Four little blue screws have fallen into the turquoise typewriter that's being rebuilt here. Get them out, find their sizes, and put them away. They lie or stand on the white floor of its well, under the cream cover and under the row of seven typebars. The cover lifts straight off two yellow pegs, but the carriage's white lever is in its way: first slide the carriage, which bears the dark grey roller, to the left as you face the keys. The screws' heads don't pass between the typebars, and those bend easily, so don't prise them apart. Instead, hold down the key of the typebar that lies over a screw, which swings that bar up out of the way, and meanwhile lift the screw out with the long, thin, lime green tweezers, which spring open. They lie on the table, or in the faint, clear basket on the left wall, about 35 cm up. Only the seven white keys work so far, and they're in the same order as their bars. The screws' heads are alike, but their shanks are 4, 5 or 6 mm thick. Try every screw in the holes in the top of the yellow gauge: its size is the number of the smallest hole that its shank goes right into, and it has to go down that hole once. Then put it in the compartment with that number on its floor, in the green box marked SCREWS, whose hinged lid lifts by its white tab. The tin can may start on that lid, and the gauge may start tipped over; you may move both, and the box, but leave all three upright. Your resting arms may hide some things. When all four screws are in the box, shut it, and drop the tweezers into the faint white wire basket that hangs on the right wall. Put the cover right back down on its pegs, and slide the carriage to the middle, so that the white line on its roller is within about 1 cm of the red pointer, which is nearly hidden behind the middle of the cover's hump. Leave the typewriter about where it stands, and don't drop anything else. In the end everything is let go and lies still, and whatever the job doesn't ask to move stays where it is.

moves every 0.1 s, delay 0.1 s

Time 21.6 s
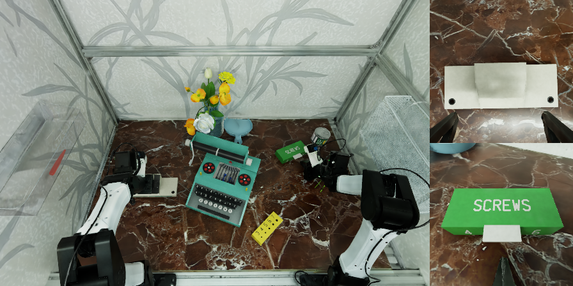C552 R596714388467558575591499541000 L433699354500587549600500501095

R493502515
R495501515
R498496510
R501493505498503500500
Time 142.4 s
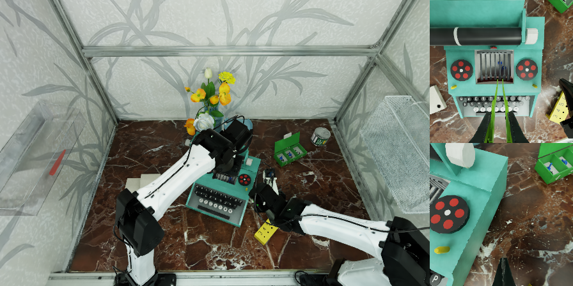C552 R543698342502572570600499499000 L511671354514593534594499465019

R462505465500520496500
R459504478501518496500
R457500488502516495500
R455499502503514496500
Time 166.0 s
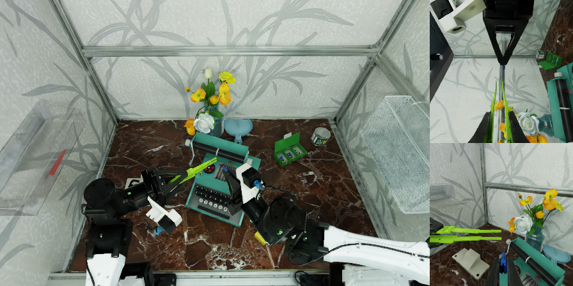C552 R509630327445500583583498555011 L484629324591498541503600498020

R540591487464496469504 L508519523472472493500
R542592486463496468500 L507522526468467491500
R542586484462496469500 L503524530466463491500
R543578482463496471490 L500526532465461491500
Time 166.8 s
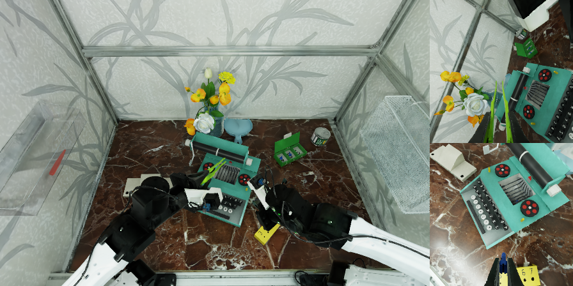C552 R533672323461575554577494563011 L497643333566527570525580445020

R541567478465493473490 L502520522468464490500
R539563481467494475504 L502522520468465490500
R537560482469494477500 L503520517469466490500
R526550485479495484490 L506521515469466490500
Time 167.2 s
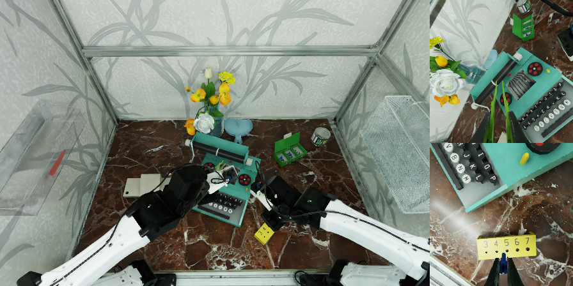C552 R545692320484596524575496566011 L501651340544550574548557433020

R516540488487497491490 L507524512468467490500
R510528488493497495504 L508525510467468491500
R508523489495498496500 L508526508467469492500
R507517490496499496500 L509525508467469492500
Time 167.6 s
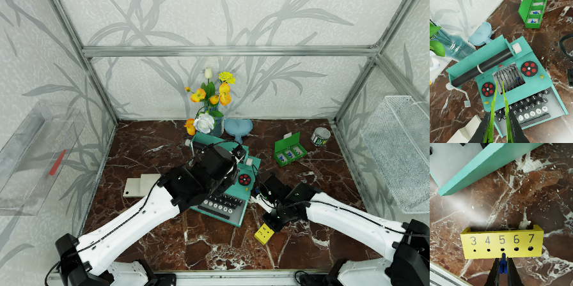C552 R549702319491599512573498568011 L507657346528570565571531437020

R507514491496499496490 L510526506466470492500
R508512491495500496490 L508526508468472492500
R508512491495500496504 L508526508470474493500
R508512490495499496500 L504525504479483495500
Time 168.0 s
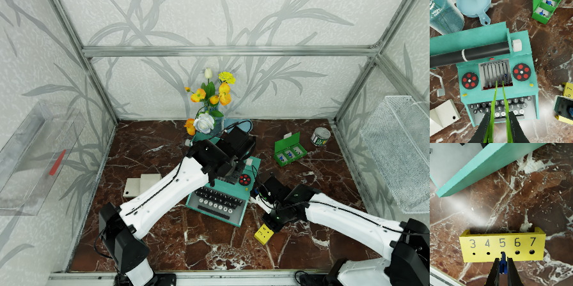C552 R549703319491599512573498568011 L513663351518586548588507454020

R508511490495499496500 L501523502488490498500
R508510491496499496490 L497519497493496500500
R506506494497500497490 L497515498496498501500
R504503496498500498504 L497514499497498501500
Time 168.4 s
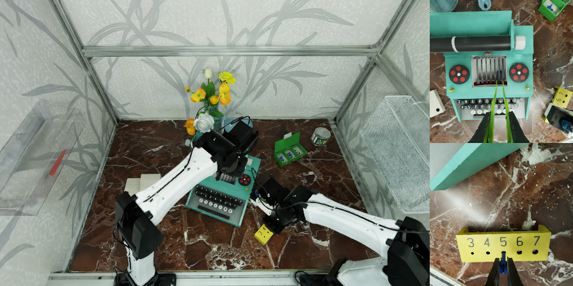C552 R550706318493599510573499569011 L514668353516591539593499463020

R503501497 L497511500
R502501498 L498509501
R501500499500500500490 L498508501
L498508501
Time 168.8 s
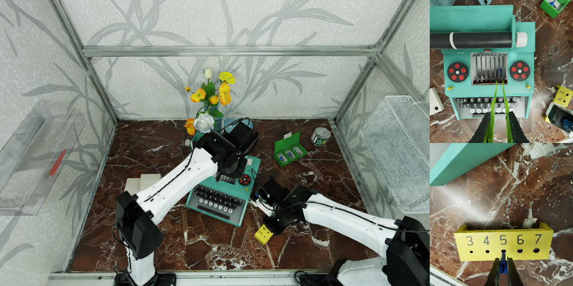C552 R550706317494599508573499569011 L514669352516591538593499464020

R500500500500500500504 L498508501
L498506501
L499503502
R500499500500500500490
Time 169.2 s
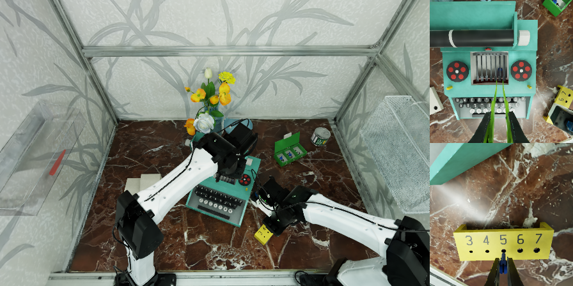C552 R551706317494599508573499569011 L513671352515591538593499464020

hold
R500499501501500500504
hold
hold
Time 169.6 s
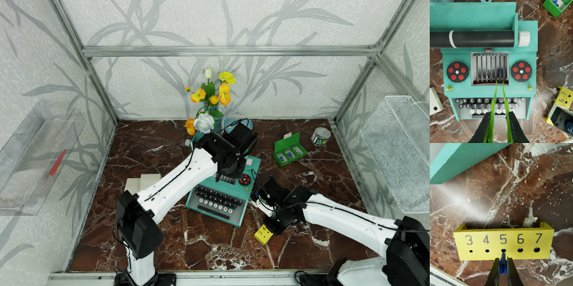C552 R551706317494599508573499569011 L513671352515591538594499465020

R500500501500500500490
R500501500
R501503500499500499504
R501505499
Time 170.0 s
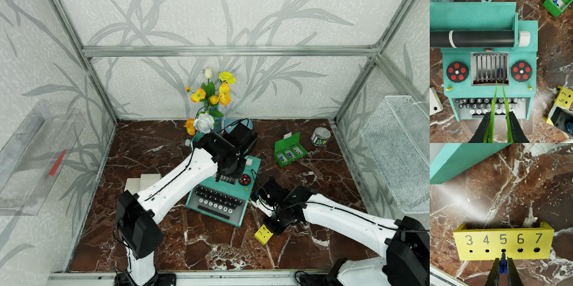C552 R551706317494599508573499569011 L513671352515591538594499465020

R501507499498500498500
R502508498497500497490
R502509498497500497490
R502508498497500497504
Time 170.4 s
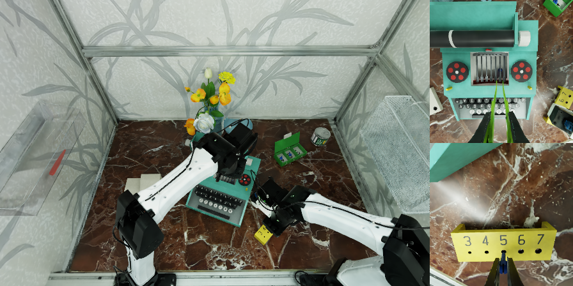C552 R551708316496600506573499569011 L513671353515591538594499465020

R501506499
R500504500
R500503500499500499490
R500502500
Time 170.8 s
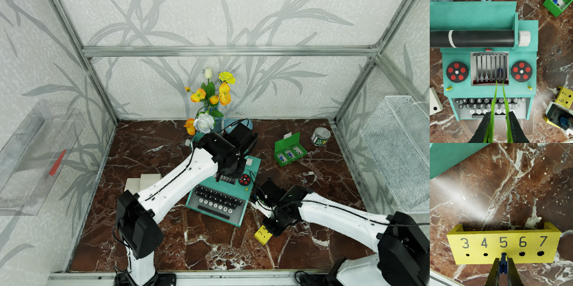C552 R551709316497600505573499569011 L513671353515591538594499465020

R500502500499500499504
R500502500
hold
R500500500500500500490
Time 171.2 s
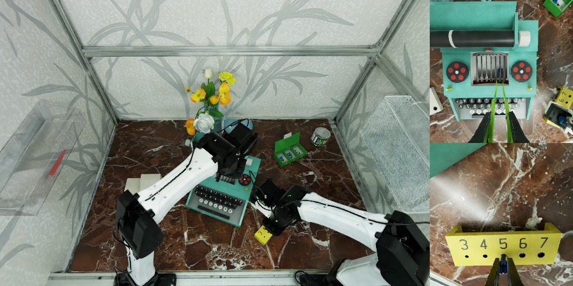C552 R551710316498600504573499569011 L513671353515591538594499465020

hold
R499499500500500500504
R499501500
R499502501
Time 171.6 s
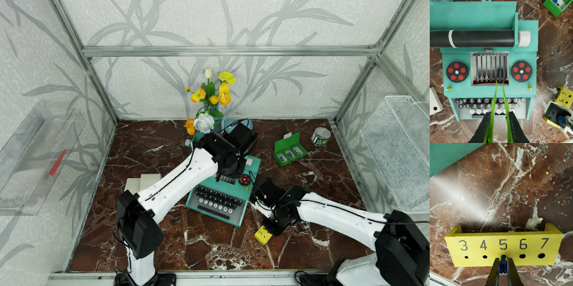C552 R551710316498600504573499569011 L513671353515591538594499465020

R500505501500500500490
R500508501
R500508501501500500504
R500508500
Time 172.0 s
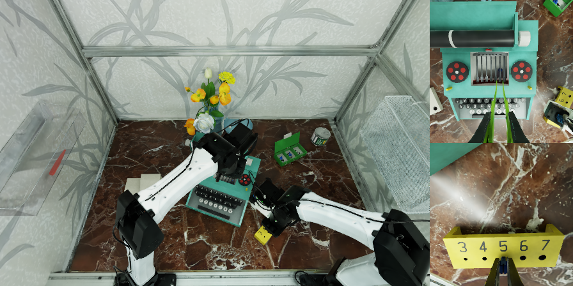C552 R551711316498600504573499569011 L513671353515591538594499465020

R501506499
R501505500500500500490
R501504500
R501504500500500500504
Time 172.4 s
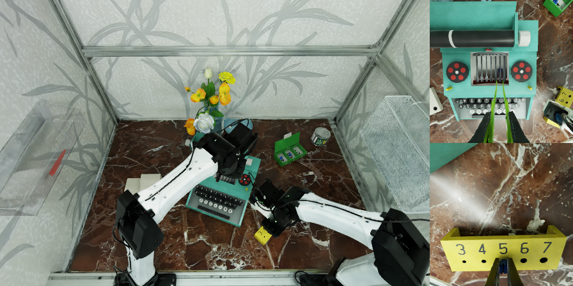C552 R551711316498600504573499569011 L513671353515591538594499465020

R501501499
R501497498
R502491498499500499490
R502486498
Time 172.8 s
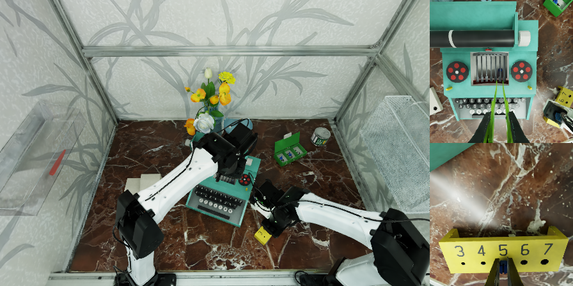C552 R551712316498600504573499569011 L513671352515592538594499465020

R502477499500500500504
R500470500
R504466515505502503500
R507466530510505505490
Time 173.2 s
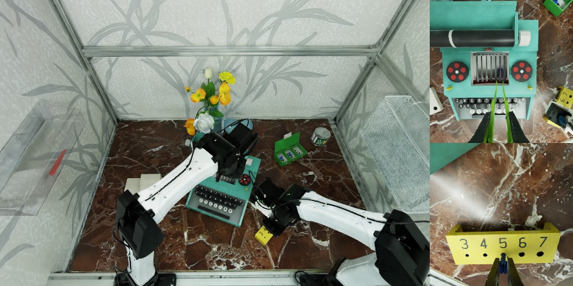C552 R552708316499600503573499569011 L513671352515592537594499465020

R516472552516510508490
R520476568521512509504
R523479579524514510500
R521478585527514511500
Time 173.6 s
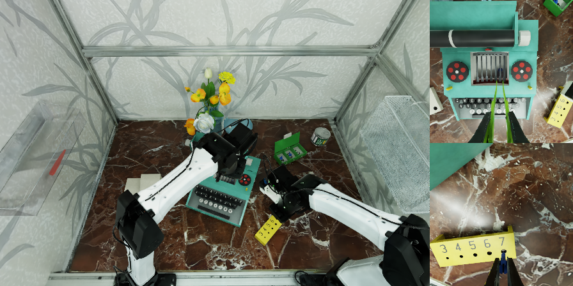C552 R558703329494599514581497559011 L513671352515592537594499465020

R520478588528514511490
R520478590529514511490
R521478591529514511504
R521476593530514511500
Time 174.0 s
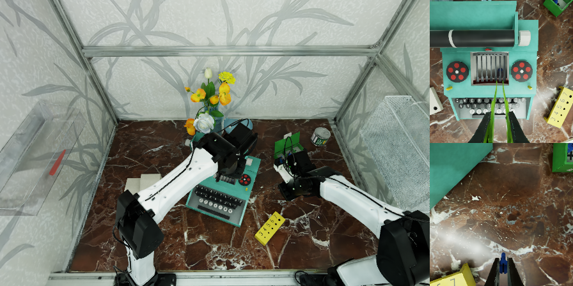C552 R569702351491593535591493541011 L513671352515592537594499465020

R521473594531515511490
R521470595531515511490
R522469594532516512504
R523467594532516512500
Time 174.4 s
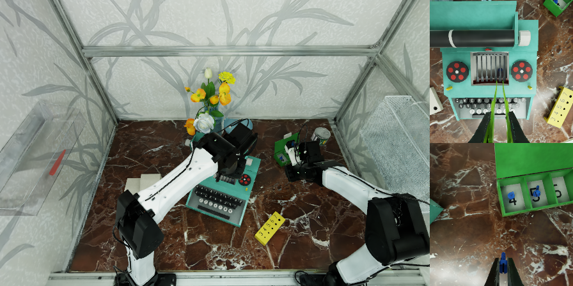C552 R578702374493583555597492524011 L513671352515592537594499465020

R519477580528514511490
R515485567524511509490
R507490544518507507504
R503491528513504504500
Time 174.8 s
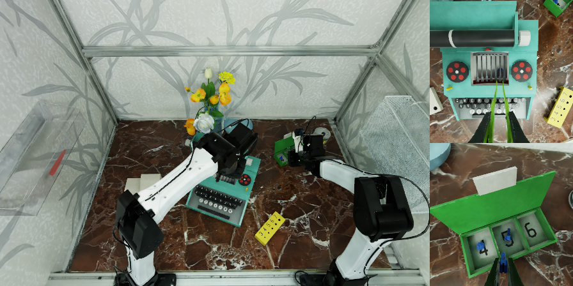C552 R585704393496572569599496510011 L513671352515592537594499465020

R500484520511502503490
R500482516510501503490
R501485514508501502504
R501487512507501502500
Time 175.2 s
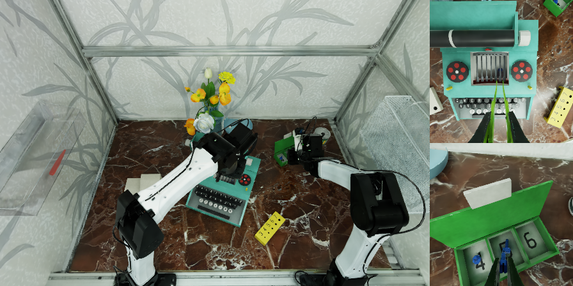C552 R585704396496568573600497508011 L513671352515592537594499465020

R501488511506501502490
R501488510506501502490
R501490509505501502504
R500492507504501502500
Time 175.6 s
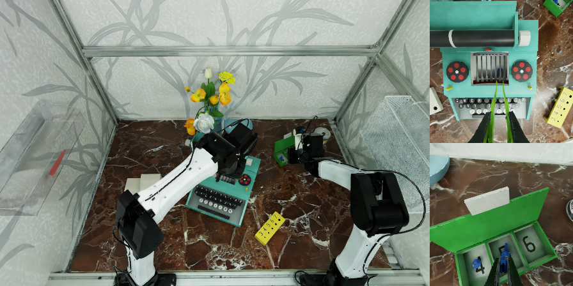C552 R586703398496566575600497508011 L513671352515592537594499465020

R499494505502501501490
R499496503
R499497502501500500504
R499498501
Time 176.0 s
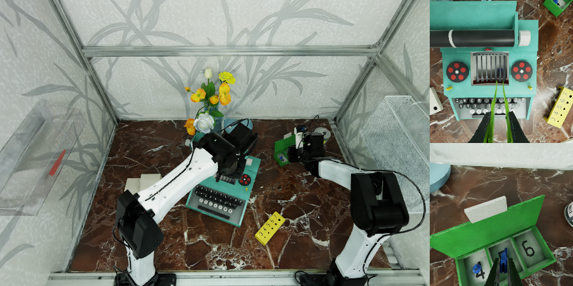C552 R586701399496564577600498507011 L513671352515592537594499465020

hold
R499499500500500500490
R500500500
R498503502500500500504
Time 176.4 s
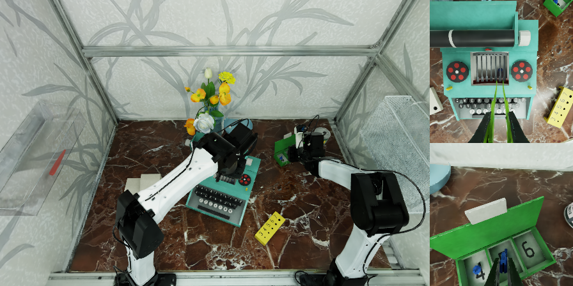C552 R586701399496564577600498507011 L513671352515592537594499465020

R496507503
R495514503
R497519502501500500490
R498520501
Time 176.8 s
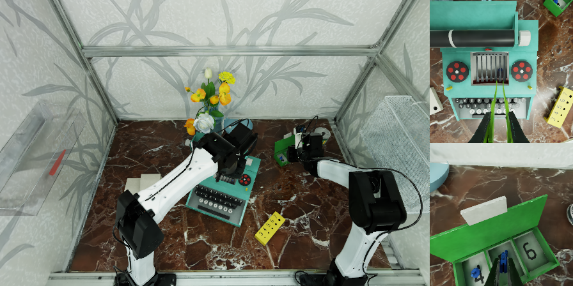C552 R586704400496564577600499506011 L513671352515592537594499465020

R498521498500500499504
R498519495
R498518493
R498514493498500500490
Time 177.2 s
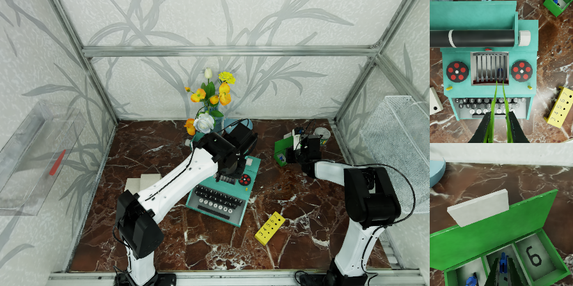C552 R585707402496563578600499506011 L513671352515592537594499465020

R498512492
R498510492498500499514
R498510492498500499506
R498511492
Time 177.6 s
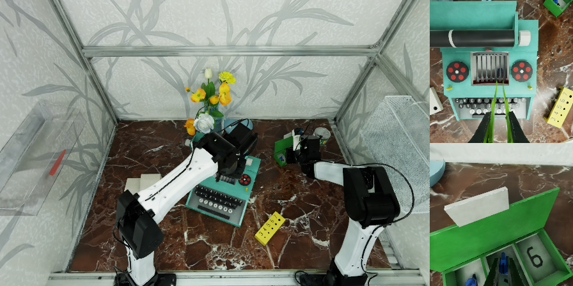C552 R585708402496562578600499506016 L513671352515592537594499465020

R498511491497500499500
R498510492497500499500
R500506496
R501503498
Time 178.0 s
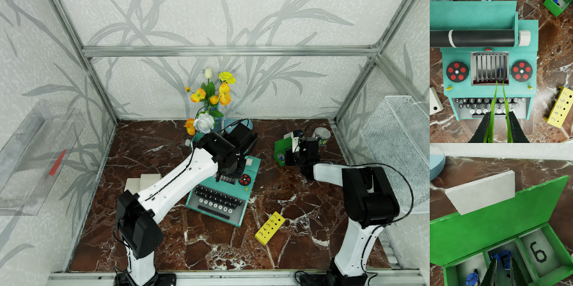C552 R585710400496563577600499507017 L513671352515592537594499465020

R501502498
R501502498
R501495496
R501488493497500500500
R499474486498501500500
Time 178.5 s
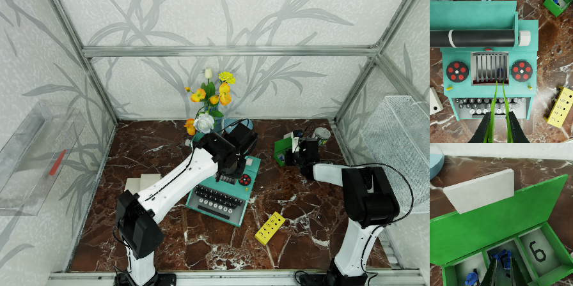C552 R585710400496564577600498506017 L513671352515592537594499465020

R496461479498502500500
R485463462500504501500
R475471448502505501500
R468487433500507501500
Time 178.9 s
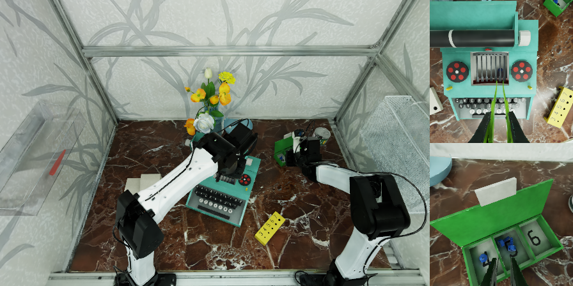C552 R582703392498565576600498505017 L513671352515592537594499465020

R467495431499508501500
R470493433500511501483
R472490436501513501483
R471489437501514501500
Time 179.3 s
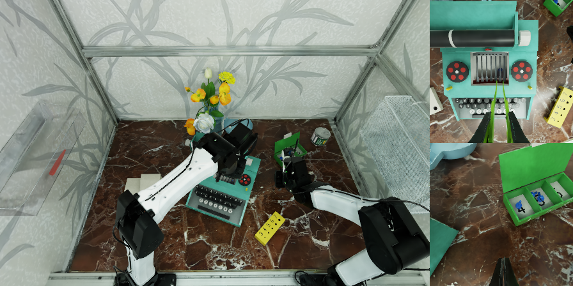C552 R567703368499568574600498504002 L513671352515592537594499465020

R472491437500515501500
R471492438500516500500
R471494439499517500500
R466492446500518499500
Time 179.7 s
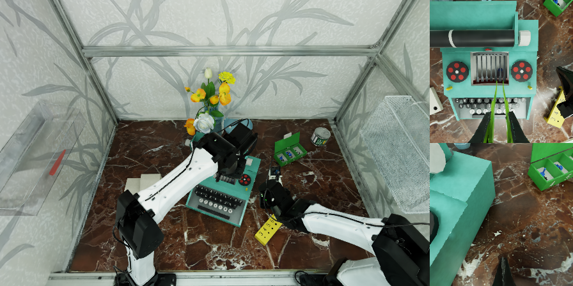C552 R550703347501569573600499500000 L513671352515592537594499465020

R459486456501518499500
R452486468501518499500
R451487476501518498500
R449487490501517498500
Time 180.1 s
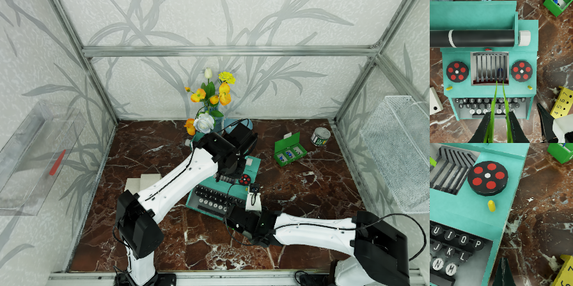C552 R529701332507571570600499491000 L513671352515592537594499465020

R447487501501515498500
R466501506501511497500
R484514507502507497500
R506517503501504494500
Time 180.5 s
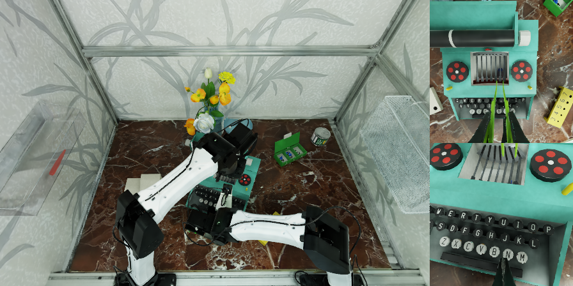C552 R508702332512571569598503480000 L513671352515592537594499465020

R509512502501503494500
R508503502502502496500
R508499502502501496500
R508498502502501496500
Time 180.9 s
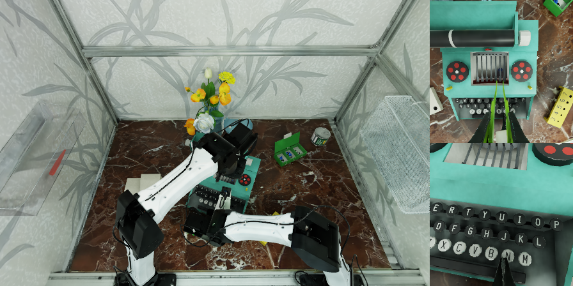C552 R508707331515572568598501478000 L513671352515592537594499465020

R508497502502501496500
R508497502502501496500
R508497502502501496500
R507497502502501496500
R506498501501500496500
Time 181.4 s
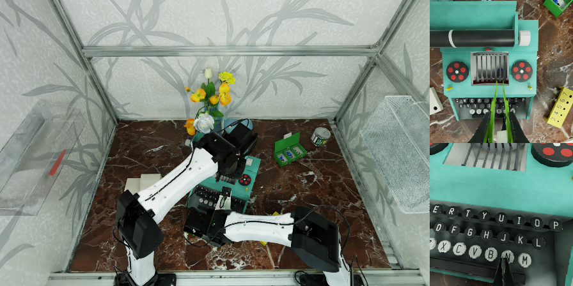C552 R508706332516571569597501477000 L513671352515592537594499465020

R504499501501500497500
R502499501
hold
hold
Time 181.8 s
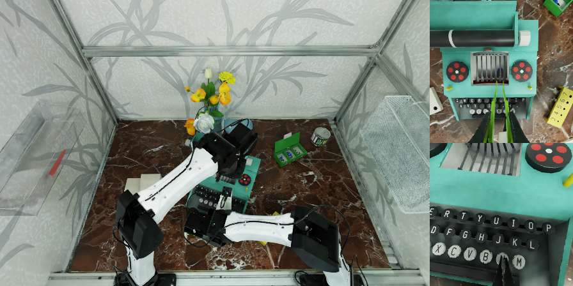C552 R510706332518570569597498477000 L513671352515592537594499465020

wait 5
R498502501
R497504501
R497509501
R497511501
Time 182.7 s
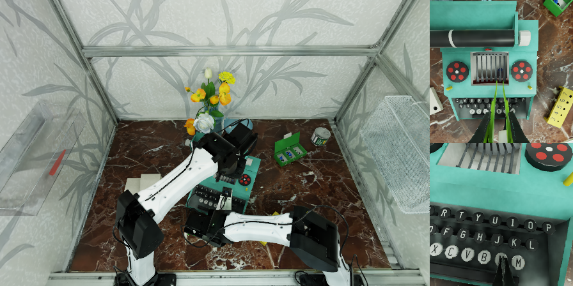C552 R510707332519570569597497477000 L513671352515592537594499465020

R497512501
R499514501
R500514500
R501512499
